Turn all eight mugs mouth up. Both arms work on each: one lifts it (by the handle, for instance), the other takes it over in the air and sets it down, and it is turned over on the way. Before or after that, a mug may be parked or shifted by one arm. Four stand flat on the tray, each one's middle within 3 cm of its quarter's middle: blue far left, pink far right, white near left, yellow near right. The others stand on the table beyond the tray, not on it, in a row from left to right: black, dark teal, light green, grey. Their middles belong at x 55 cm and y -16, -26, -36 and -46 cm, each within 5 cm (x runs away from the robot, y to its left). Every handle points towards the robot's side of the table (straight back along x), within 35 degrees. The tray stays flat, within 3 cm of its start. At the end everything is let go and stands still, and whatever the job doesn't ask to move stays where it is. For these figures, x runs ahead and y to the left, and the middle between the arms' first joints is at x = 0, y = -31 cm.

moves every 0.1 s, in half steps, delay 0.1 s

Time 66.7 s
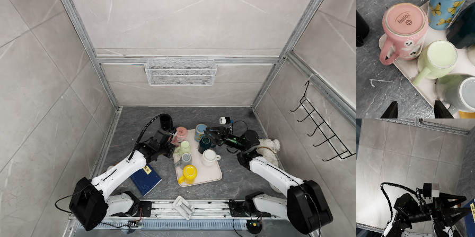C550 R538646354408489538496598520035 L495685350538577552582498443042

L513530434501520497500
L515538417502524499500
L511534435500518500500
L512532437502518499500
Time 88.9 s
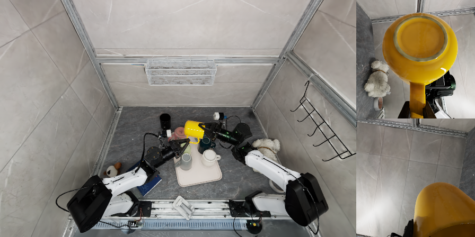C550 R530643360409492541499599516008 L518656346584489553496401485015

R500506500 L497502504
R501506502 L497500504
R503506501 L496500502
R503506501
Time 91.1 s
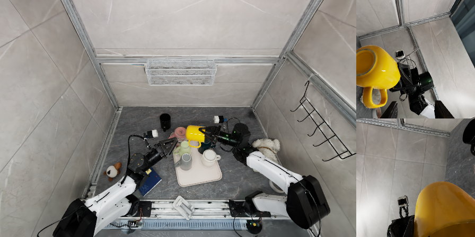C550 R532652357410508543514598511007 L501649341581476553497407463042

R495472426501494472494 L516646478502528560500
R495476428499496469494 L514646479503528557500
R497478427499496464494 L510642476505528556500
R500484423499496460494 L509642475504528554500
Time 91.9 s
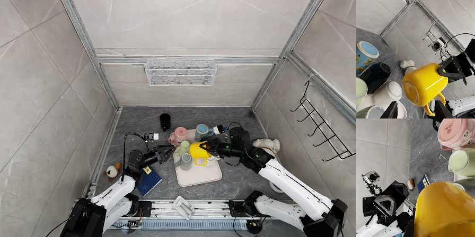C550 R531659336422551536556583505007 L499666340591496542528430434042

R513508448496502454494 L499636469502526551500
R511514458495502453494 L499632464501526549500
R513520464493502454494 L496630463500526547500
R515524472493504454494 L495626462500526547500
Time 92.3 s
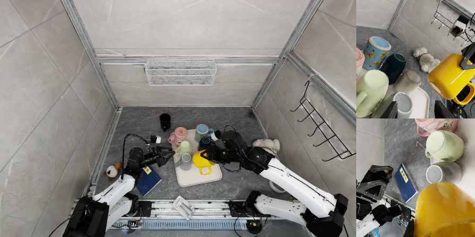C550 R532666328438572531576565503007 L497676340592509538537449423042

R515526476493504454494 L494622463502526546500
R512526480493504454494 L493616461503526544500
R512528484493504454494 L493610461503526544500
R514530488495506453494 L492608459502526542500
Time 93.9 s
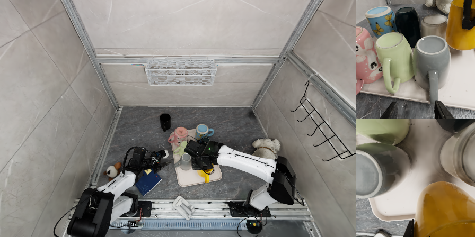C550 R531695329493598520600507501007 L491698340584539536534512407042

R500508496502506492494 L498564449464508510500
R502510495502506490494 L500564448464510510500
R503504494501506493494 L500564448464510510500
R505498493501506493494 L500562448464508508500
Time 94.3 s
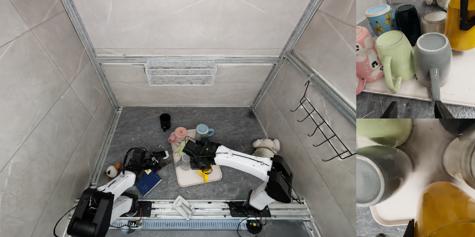C550 R529698330494598520600506501007 L491699340584541537534515407042

R507494492502506495494 L501560450463508506500
R509492491502506495494 L502558449462508505500
R509492491502506495494 L502558449462508505500
R510492490501506493494 L501550450463506504500
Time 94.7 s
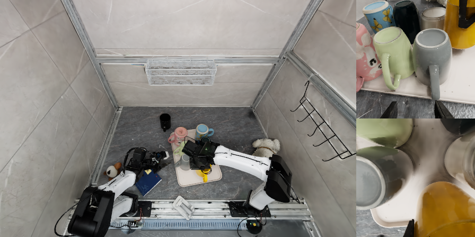C550 R529698330494598520600506501007 L491702339583543535533512406042

R510494490501504493494 L501540454470506503500
R507492492500504496494 L500532462474504502500
R505492497 L501522472480504501500
R502492499 L500514479487502500500
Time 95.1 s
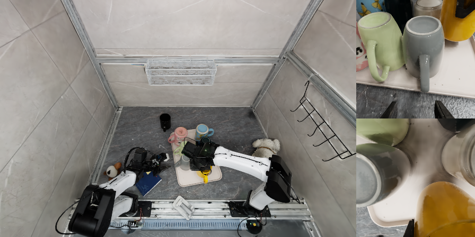C550 R530698329497598520600503499007 L491706335583547529531504405042

R498492501 L501510488491502500500
R498496501 L502504495
hold
L499496503
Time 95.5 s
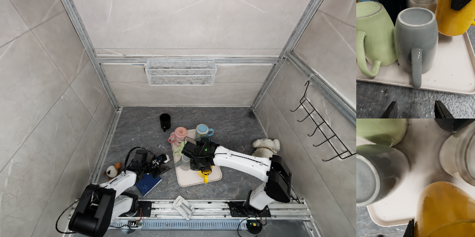C550 R530697329497598520600503498007 L491707333583549526530500405042

L500496504
L500496504
L500496504
L500496504
L500496504
L500496504
L500496504
R497518499 L516504509
R496534500 L532512513
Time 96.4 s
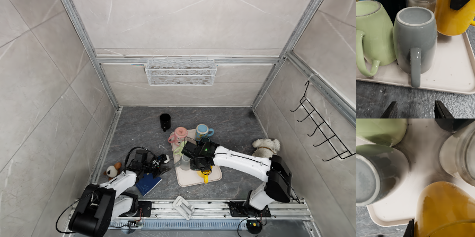C550 R530697329497598520600503498007 L491707333584548526530499405042

R497546499 L537520514504498498500
R499548498498500501494 L528518519504494500500
R499540498 L521512523507490501500
R499532498 L517508523507492501500
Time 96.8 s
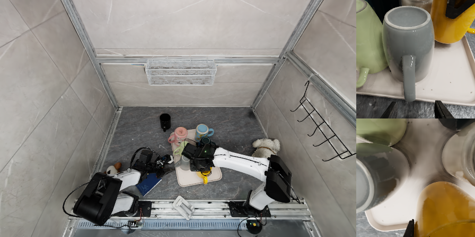C550 R530701329496598521600505498007 L497710334585548523528498404042

R499526498 L514510518505492502500
R501526497 L511512517504492503500
R504528495 L512512514504492503500
R505528493495500496494 L510512515504494503500
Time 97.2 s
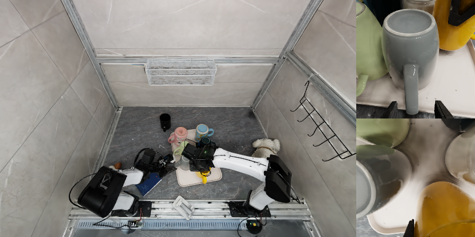C550 R529702330494597522600506498007 L500711335585547525528499404042

R505528493495500496494 L509512513504494503500
R506526494495500496494 L505508513504494503500
R506526494495500496494 L502504512504494503500
R505526493495500496494 L498502513504494503500
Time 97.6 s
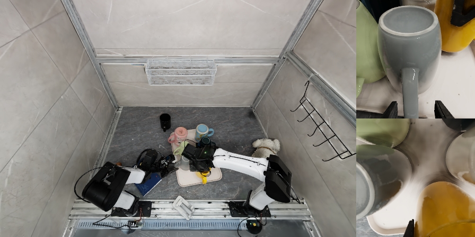C550 R529702330494597522600506498007 L502712335585547525529499404042

R505526493495500496494 L498502508503494501500
R506522494495500496494 L498504508
R503512496 L498504508
R499504498 L497506504
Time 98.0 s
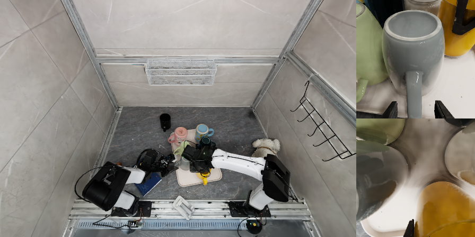C550 R530705329496598521600504498007 L502712336585546527530500405042

R499504498 L498506501
R499504498 L497504499
R499504498 L496504497
L498504496
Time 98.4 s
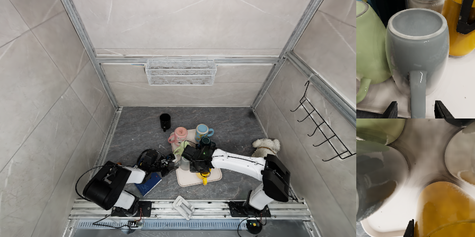C550 R530705329496598521600504498007 L502712337584547528531501405042

R499504498
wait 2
R499504498
hold
R499502498498500501528 L500500500500502500460
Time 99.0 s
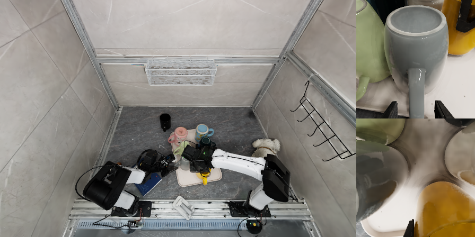C550 R530705329496598521600504498007 L502713337584547528531501405042

R499502498498500501528 L500500500500502500460
R501502497498500501521 L500500500500502500480
R504496498 L502498499498502501488
R504496500 L502498499500502500488
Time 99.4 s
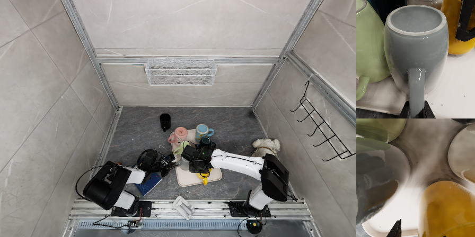C550 R529706329496598519600505499033 L502713337584547528531501405013

R505494502 L502498499500502500488
R504494500 L498492496497500499490
R504494500 L496484493496498497490
R503494501 L493470488494496492490
R504494503 L490458485493496488490
R503474501 L486442482492492481490
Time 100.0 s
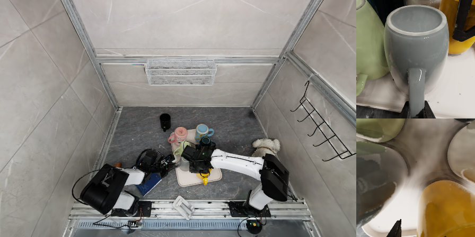C550 R530706328496598519600504499033 L500712334583549527533497406013

R501456497 L486426482492492477490
R503424496504502507500 L490414478493492474490
R503398496505506513500 L491414475492494472490
R514402497506512524500 L489418472489494472490
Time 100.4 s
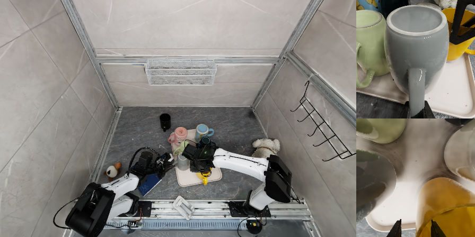C550 R530698328493598521600508498033 L497702332585543532539491408013

R525420496504518534500 L489424470485494472490
R532448497503522539500 L494422472481492469490
R533470498502524542500 L499416473480490467490
R520474503504522546500 L514418484480488463490
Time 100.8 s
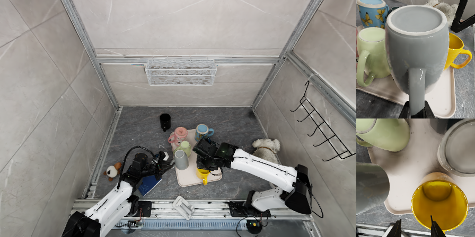C550 R537687327478594526596525489033 L495693328587536534543478412013

R510470510508520550500 L527418495480486458490
R502464517510518553500 L537422505482484458490
R499460519513516554500 L539420518485478456490
R496458522513514554500 L537414528491472453490
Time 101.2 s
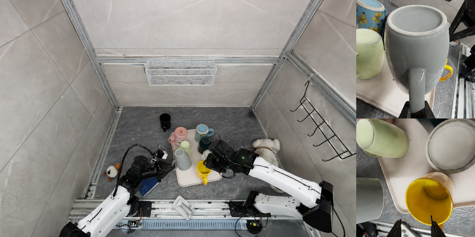C550 R543683327462586534586546480033 L499688325590530533543457421013

R493454524516514555500 L537406535494470451490
R490452528517512557500 L532400539498466449490
R486448530518510556500 L529394541499466446490
R485442535521508557500 L525392543499464444490
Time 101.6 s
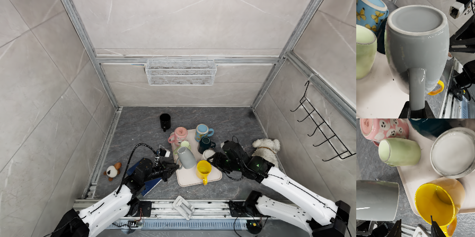C550 R546679329446572544571567477033 L505686326589525538545441433013

R483438536524506558500 L523390542501464443490
R480434540527504558500 L520390542500464441490
R479430541528504557500 L516388539501464438490
R476424544533502557500 L511388542500464436490
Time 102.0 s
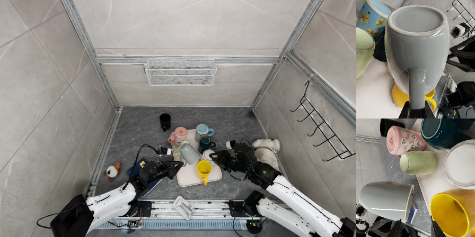C550 R547675334435554554551583479033 L511684328586518547545428446013

R476420544535500558500 L508386541500464436490
R476416544539500556500 L504386541499464435490
R478412544543498554500 L503384539501464434490
R479406541543496552500 L504382541500464432490
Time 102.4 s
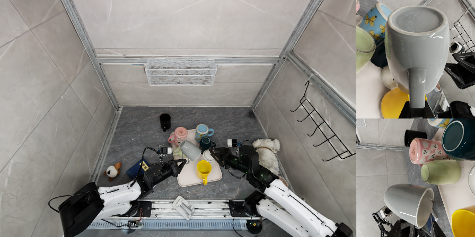C550 R546671340428532561531594488033 L514683332581513557541418461013

R480406540544496549500 L502380542499464430490
R479404541544496545500 L508368550500464428490
R476404540544494540500 L514356556500464428490
R483412527537496532500 L508362545506472435490
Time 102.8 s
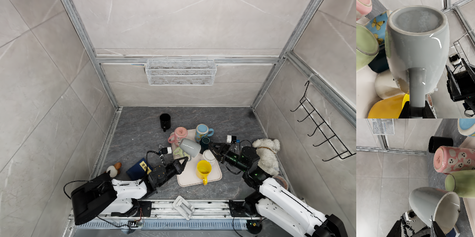C550 R544665347424510565513599500033 L517681336574508567533409475013

R480402531541496530500 L515356553505472436490
R474394536544496531500 L526356561501472438490
R478410532536496526500 L523374551504478448490
R484420517529496521500 L507394530507484458490
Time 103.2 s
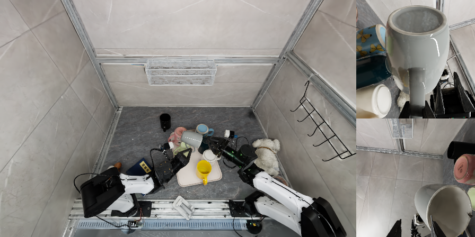C550 R540661354424498565505600509033 L523670344566498575518403481013

R496420500527496517500 L490426510509490470490
R497426495525496514500 L488434507509492475490
R496438497522496511500 L490434503510494476490
R495446496519496510500 L490434503513494477490
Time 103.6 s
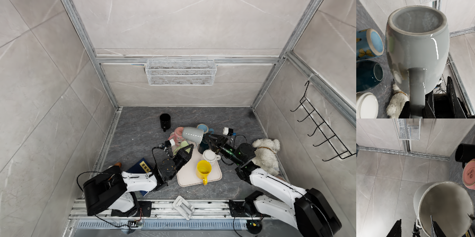C550 R540657354424491565501599514033 L523668346564497577515403483013

R496456497515496508500 L492434502513496477490
R497474499509498504500 L494438501512498480490
R498492501 L496444500510498481490
L496460497509500486490
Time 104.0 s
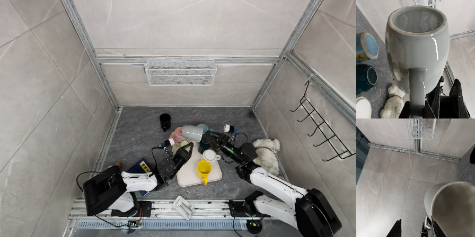C550 R540650353424483562496597522033 L522663346562491578510402480013

R499508503 L496478497505500493490
R499508503 L499496498
R501508502 L502506499
R501506502 L502508499
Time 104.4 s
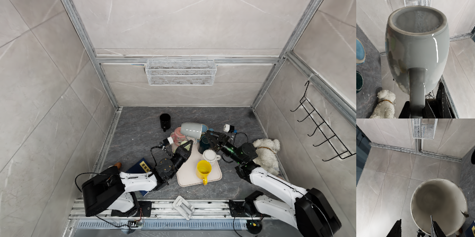C550 R539650353424483562496597522033 L521659346561485578505403478013

R501506502 L502510499
R501506502 L502508499
R501506502 L502508499
R501506502 L502508499
R501506502 L502508499
R500504500 L502508499
L502508499
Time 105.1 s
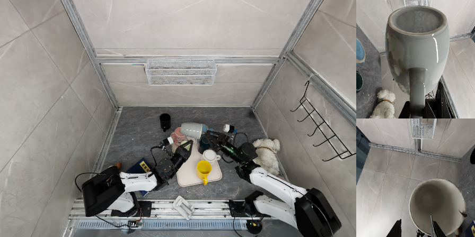C550 R539651353424484562497598521033 L521659346561485578505403478013

L502508499
L502508499
L502506499
L502504499
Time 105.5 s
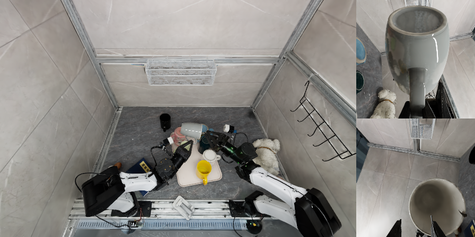C550 R539651354424484563497598521033 L521660346561486578506403478013

L502504499
L502504499
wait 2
R486492512
R473488521503500501500
R466484529504502503500
R468480526505504504500
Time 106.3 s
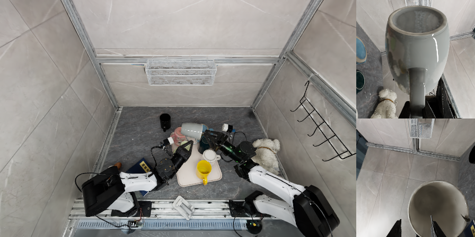C550 R536652356423486562498598519033 L522660346561486578506403478013

R477474521507504505500
R485470519509504504500
R487472518509504504500
R486478516508504502500
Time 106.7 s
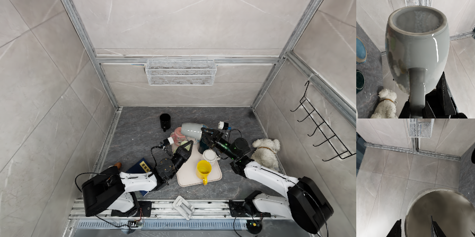C550 R533650359423485562497598519033 L522660346561486578506403478013

R485482515506504503500
R485482515506504503500
R487480514506504503500
R492482511506502503496
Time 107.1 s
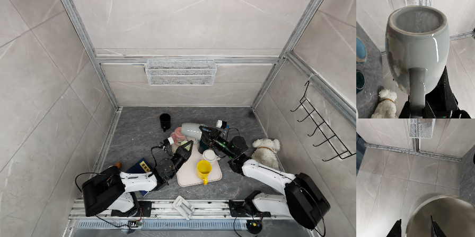C550 R531650360423485562497598519033 L522660346561487578507403478013

R495482507506502503500
R498486505505502502500
R498486505505502502500
R498486505505502502500
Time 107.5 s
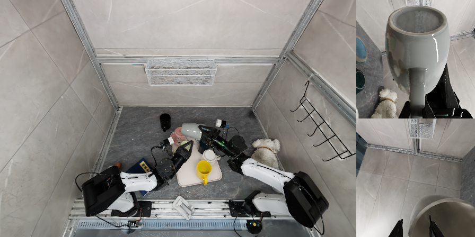C550 R530649361423485562497598520030 L522660346561487578507403478013

R498488505505502502500
R497490504505502502470
R499494503504502503470
R500494500503502501488
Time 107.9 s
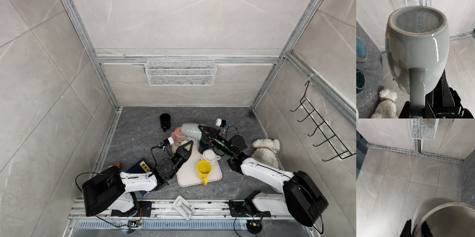C550 R530648361424484562496598521008 L522660346561487578507403478013

R500494500501502502493
R500496500501502502493
R500494500501502502493
R500496500
R501496502
R501496502
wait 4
